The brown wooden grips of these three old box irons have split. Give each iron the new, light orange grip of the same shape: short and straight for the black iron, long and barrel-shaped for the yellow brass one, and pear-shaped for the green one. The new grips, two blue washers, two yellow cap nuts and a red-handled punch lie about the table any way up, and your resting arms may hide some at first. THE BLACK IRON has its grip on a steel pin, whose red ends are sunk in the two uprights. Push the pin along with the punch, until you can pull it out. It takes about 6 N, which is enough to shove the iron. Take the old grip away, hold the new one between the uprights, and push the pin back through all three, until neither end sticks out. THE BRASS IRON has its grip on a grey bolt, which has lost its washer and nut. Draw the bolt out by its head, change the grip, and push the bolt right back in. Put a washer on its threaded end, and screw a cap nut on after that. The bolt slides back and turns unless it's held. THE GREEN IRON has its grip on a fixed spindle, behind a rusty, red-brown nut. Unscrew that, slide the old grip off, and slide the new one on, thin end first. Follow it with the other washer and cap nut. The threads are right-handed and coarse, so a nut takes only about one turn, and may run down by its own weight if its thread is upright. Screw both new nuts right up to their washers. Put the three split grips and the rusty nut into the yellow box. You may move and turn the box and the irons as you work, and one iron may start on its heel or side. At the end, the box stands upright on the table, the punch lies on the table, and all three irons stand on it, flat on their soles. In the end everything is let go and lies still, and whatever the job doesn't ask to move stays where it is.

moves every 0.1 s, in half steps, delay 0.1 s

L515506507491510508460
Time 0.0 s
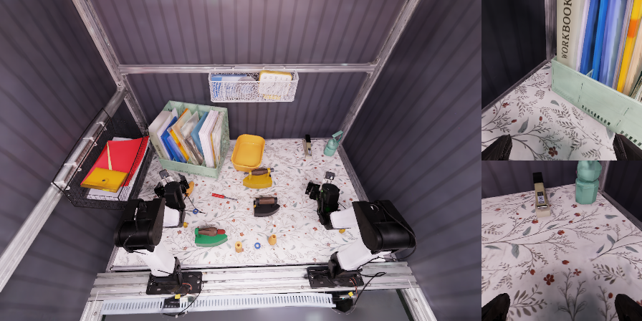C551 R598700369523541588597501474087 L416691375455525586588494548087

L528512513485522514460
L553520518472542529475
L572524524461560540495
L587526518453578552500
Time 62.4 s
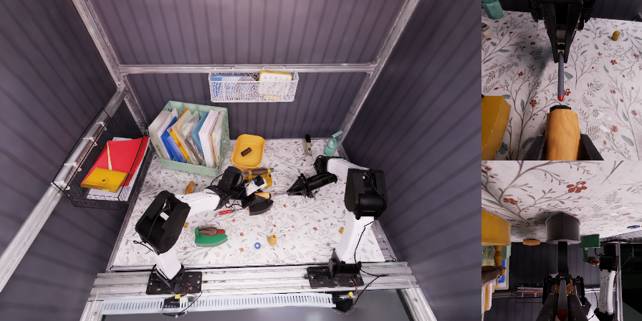C551 R557694354414548484519501402008 L526688349587546516519498402028

L508488507510500474490
L506492506508502473490
L505498506506500479490
L503502503505500485490
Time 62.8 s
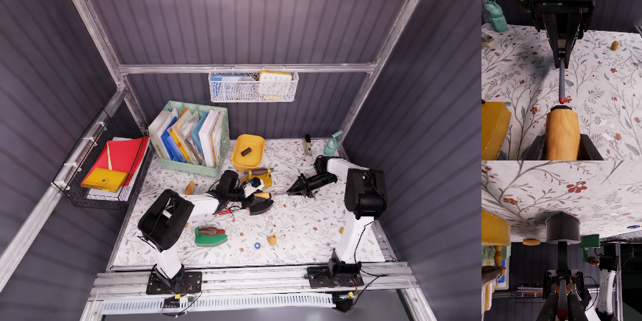C551 R557694354414548484519501402008 L526689350592536517519499402028

L503498503505500489490
L503498505504500493490
L501502504504500495490
L501508504
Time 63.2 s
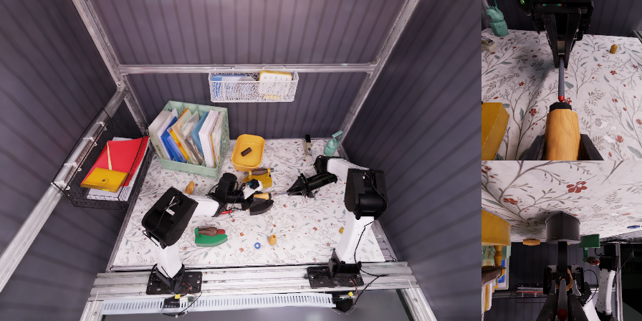C551 R557694354414548484519501402008 L526691349593532517519499402028

L501512502
L499512502499500498490
L499508502
hold
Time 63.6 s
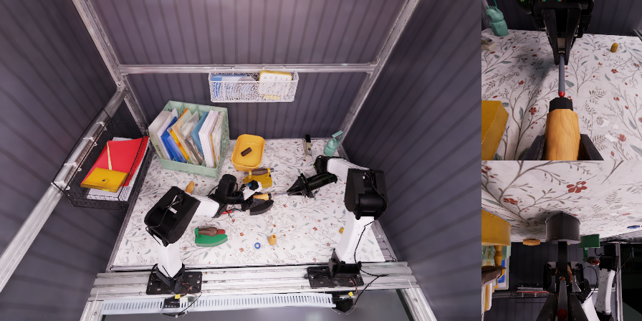C551 R557694354414548484519501402008 L526693349593531517519499402028

hold
hold
hold
R494500500
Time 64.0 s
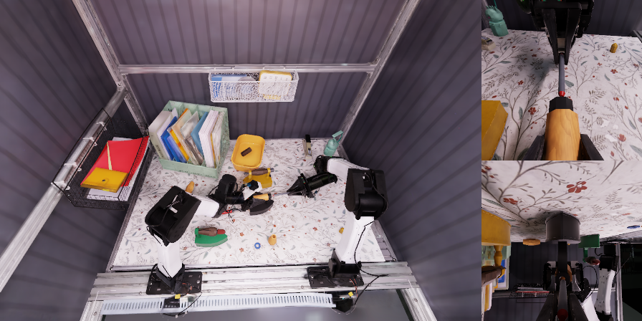C551 R557694354414548484519501402008 L526693350594531517518498402028

R489502501
R487502500501498498493
R485502500
R487502500
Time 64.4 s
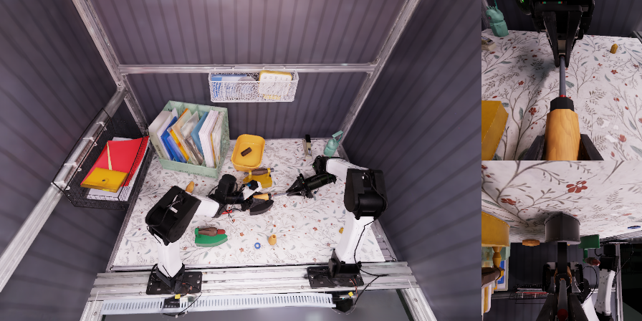C551 R556694353414549483519500402008 L526693350594531517519498402028

R491504501
R493500504
R493494508
R492490506
